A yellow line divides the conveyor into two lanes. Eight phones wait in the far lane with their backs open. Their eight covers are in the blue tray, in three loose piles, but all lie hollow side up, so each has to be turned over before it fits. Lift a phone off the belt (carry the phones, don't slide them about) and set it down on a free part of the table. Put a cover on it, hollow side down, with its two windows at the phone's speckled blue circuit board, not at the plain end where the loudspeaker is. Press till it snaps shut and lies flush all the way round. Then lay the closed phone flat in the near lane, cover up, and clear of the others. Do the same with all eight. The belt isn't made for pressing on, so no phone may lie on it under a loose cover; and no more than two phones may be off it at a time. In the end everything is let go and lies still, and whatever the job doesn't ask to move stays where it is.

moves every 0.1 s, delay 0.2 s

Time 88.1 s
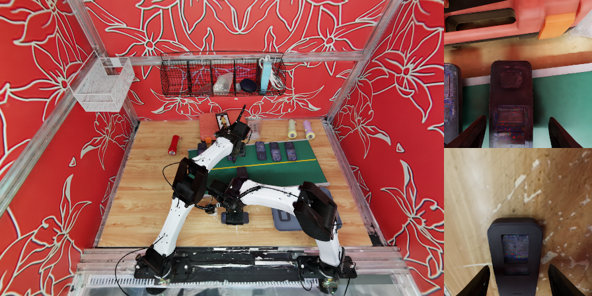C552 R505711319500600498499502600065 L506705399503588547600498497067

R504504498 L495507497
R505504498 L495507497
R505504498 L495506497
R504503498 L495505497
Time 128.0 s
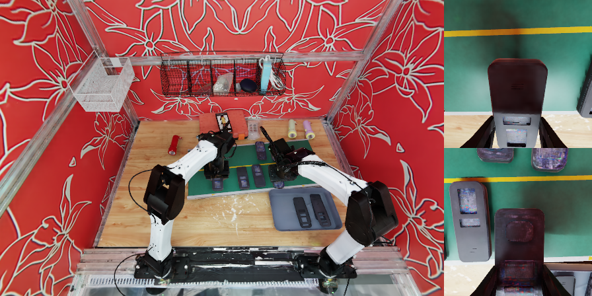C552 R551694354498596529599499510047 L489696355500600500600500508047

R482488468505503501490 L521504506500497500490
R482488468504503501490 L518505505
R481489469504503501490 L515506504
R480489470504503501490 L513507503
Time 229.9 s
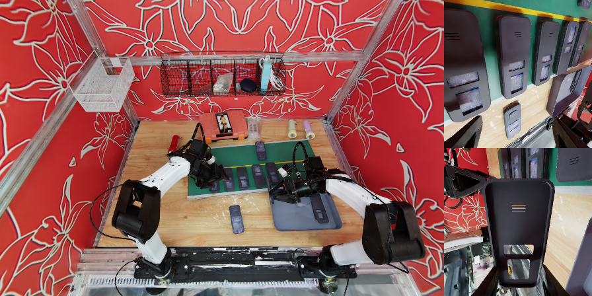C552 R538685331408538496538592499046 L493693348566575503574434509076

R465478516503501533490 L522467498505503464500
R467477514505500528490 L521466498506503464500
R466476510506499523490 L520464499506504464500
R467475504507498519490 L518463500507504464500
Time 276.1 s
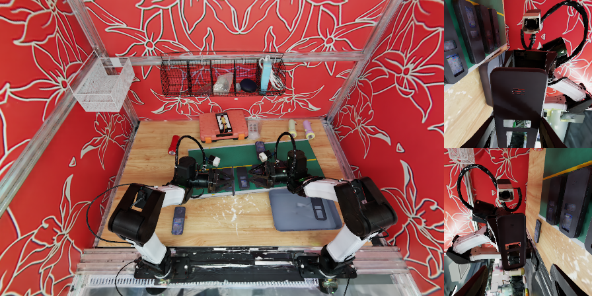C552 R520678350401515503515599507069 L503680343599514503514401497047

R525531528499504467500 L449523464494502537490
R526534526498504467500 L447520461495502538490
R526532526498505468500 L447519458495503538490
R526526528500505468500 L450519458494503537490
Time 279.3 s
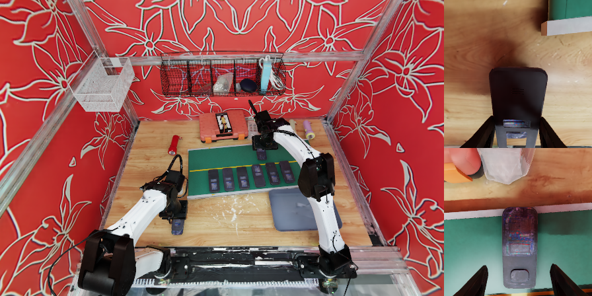C552 R542698400498594533600500506069 L447706317502600502600498501047

R501502499 L497501491497498501490
R501502499 L497501491497499501490
L497500493
L498498497
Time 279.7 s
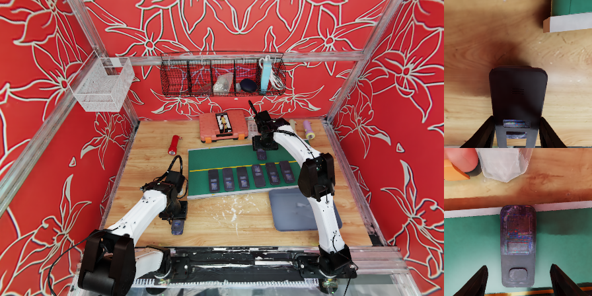C552 R542699400499595532600500505069 L446707316501600500600499501047

L499498499
hold
hold
hold
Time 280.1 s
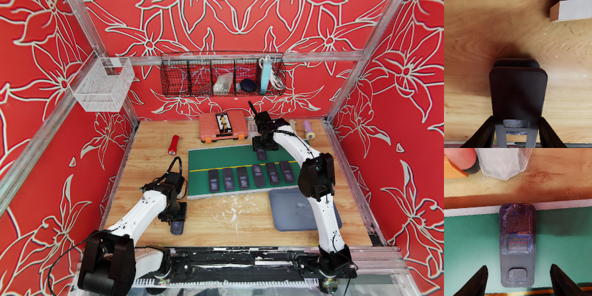C552 R542699399499595532600499505069 L446707315501600499600499501047

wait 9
R499503501 L500501502501499500490
R499507502 L500503502501498500490
R499507502 L500503503
R499508502501500501500 L500505502
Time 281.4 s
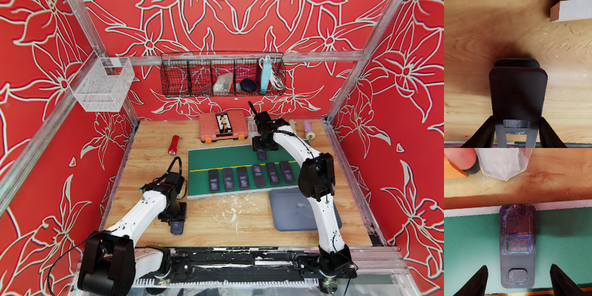C552 R542700399499595532600500505069 L446707315501600499600499502047

R499510502 L500507501
R500511502 L500508500
R498506504503500501500 L500510499
R498504505503500502500 L500511499
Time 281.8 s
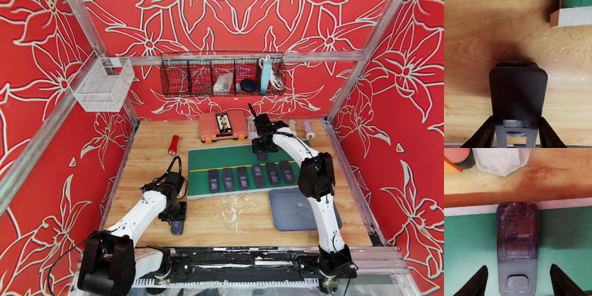C552 R542704399499595531600499505069 L446707315501600500600499503047

R498505504503500501500 L500512499
R498501505503500501500 L499514499
R497501505504500502500 L500515499
R499499505503500501500 L500517500
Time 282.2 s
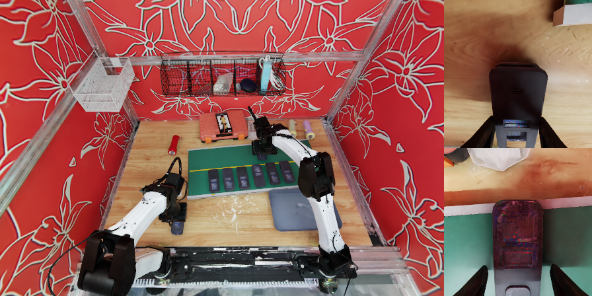C552 R542707399499595532600500505069 L446709315501600500600499503047

R499497503 L500518501
R500497501 L500521500
R500497501 L500523501
R500497501 L500524500
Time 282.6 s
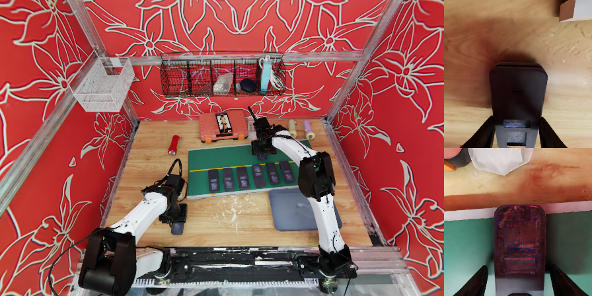C552 R542708400498594534600500505069 L446711315501600500600499503047

R500496500 L500528500
R500497500 L500529501
R501497500 L501530503
R501497500 L501532503
R500497500 L501535503
R500497500 L501537503
R500500500 L500500500500500500490
hold
L500502499
L500504498
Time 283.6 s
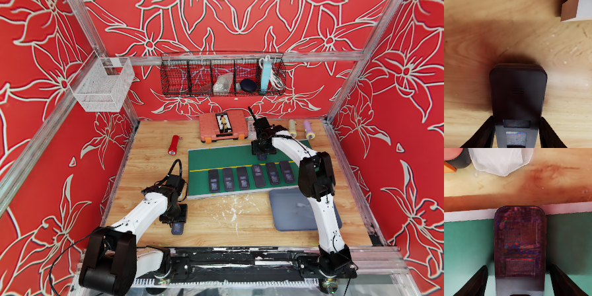C552 R542708401498594534600501505069 L446711315501600500600499503047

L500504499
R500500500500500500460 L500495499
R500500500500500500460 L500487499
R500500499499500500460 L500473500
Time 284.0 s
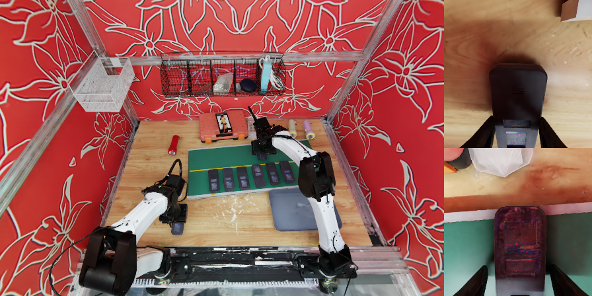C552 R542708401498594535600501505053 L446711315501600500600499503047

R499500499499500500460 L501461501
R499491499499499500460 L504458508
R499483498499499500460 L507461511498499500490
R499469497 L511474518496498501490
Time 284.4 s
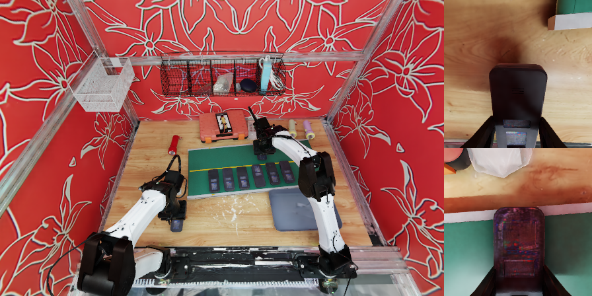C552 R542708401498594535600500505047 L446702317501600502600499504047

R498457497501498501490 L515485525495497501490
R493456488502497501490 L519495530496497501490
R489460476501497501490 L520499534497497501490
R485467470501490501490 L521500536499497500490
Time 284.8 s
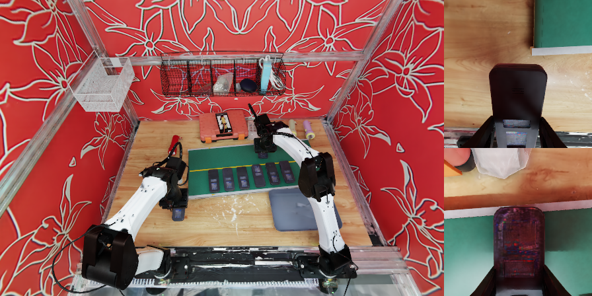C552 R543701399499594533600499505047 L450694326501600500600499506047

R483476469502483502490 L521501539
R483486468501477502490 L521501540500497500490
R481491469502473503490 L522501541
R476491470503473504490 L521503537501497500490
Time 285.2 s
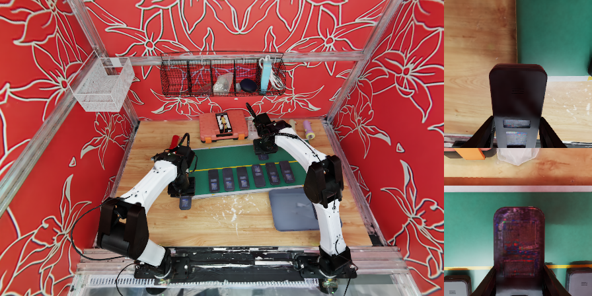C552 R540694388496595530599499517047 L456694338500600499600500509047

R471490468504473505490 L519505532
R469489467505473505490 L515507526
R470490466505474505490 L514508524500498500490
R471491466504475505490 L512510518
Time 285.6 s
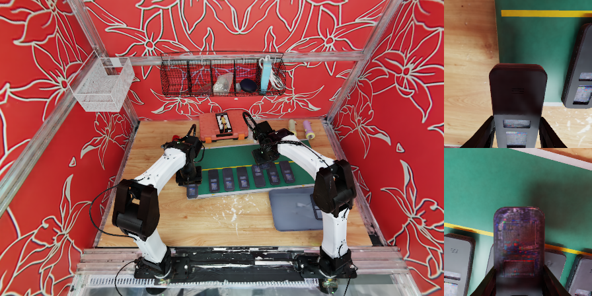C552 R536695375490596527592499540047 L461695349501600500599499512047

R472492467504475506490 L511512515
R472493466503475506490 L509513512
R472493464503475506490 L508513511
R471493464503476506490 L508512510
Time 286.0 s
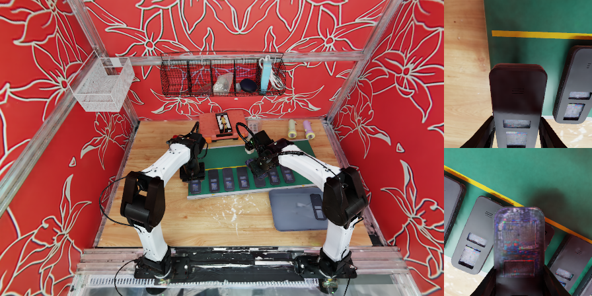C552 R531695363483596524580500560047 L463697353500600499599500514047

R471493463503476506490 L508511509
R472494462502476506490 L508512509
R473495462502476505490 L508512508
R473495461501475505490 L507513508
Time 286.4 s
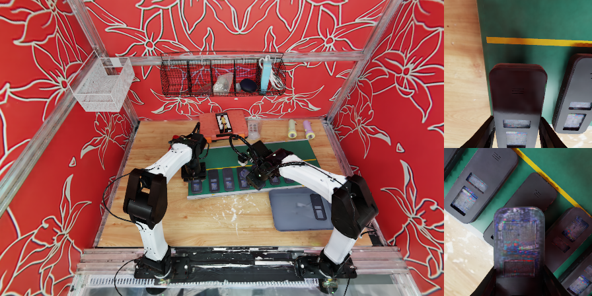C552 R526695352477595520566500575047 L463700355500600499599500514047

R473496461501475505490 L507513507
R474497462500474506490 L506511506
R475498462500472506490 L506509504
R477500465500473506490 L505508503
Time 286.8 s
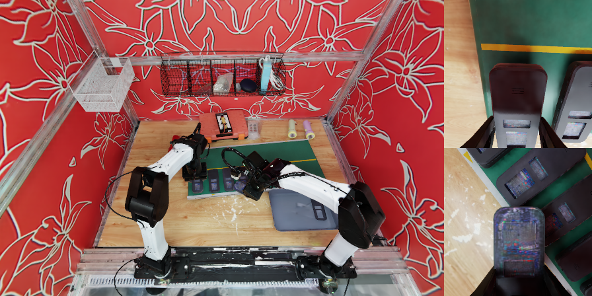C552 R520696337473595513544500590047 L464702356501600500599499514047

R477501466500473506490 L505507502
R478505468500478505490 L505507501
R479508470500483505490 L505507501
R481510476499487506490 L504506501
